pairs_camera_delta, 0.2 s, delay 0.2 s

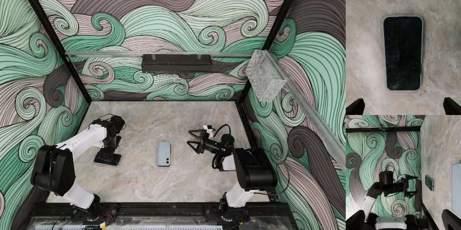R 87 117 828, -91 -32 27, -1 67 74, 92. L -332 198 859, -27 59 76, 15 -76 64, 92. Camera 883, 0 -65 -76

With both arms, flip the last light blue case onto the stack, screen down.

R: position x=+0 y=+0 z=+0 grip=+1 | L: position x=-10 y=+16 z=+20 rotation rx=+2.2 ry=+0.6 rz=+0.0 grip=+1
